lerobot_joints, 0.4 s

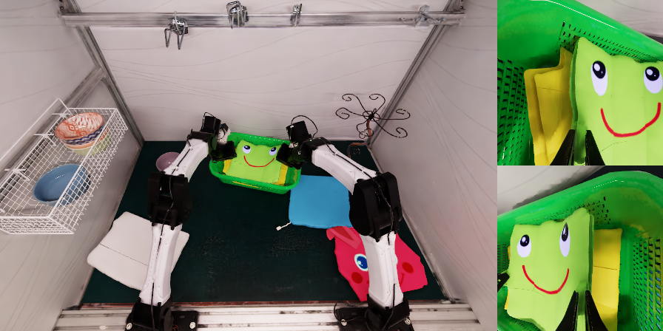R joints 21 130 113 -37 -4 44, 542 -86 115, 52 26 -81, -24 -87 -44, 9. L joints -12 144 131 -44 22 -13, 584 116 100, 42 -48 -77, -20 -88 44, 9. Camera -58 60 793, 64 -1 -77, -1 -100 0
{"right_j1.pos": 21.2, "right_j2.pos": 130.2, "right_j3.pos": 112.8, "right_j4.pos": -36.5, "right_j5.pos": -3.6, "right_j6.pos": 43.5, "right_grip.pos": 10, "left_j1.pos": -12.1, "left_j2.pos": 143.6, "left_j3.pos": 131.0, "left_j4.pos": -44.1, "left_j5.pos": 22.2, "left_j6.pos": -13.1, "left_grip.pos": 10}

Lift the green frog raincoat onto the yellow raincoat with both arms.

{"right_j1.pos": 20.8, "right_j2.pos": 131.3, "right_j3.pos": 108.6, "right_j4.pos": -31.4, "right_j5.pos": -4.7, "right_j6.pos": 43.9, "right_grip.pos": 0, "left_j1.pos": -11.5, "left_j2.pos": 144.0, "left_j3.pos": 127.5, "left_j4.pos": -40.2, "left_j5.pos": 22.6, "left_j6.pos": -12.6, "left_grip.pos": 0}
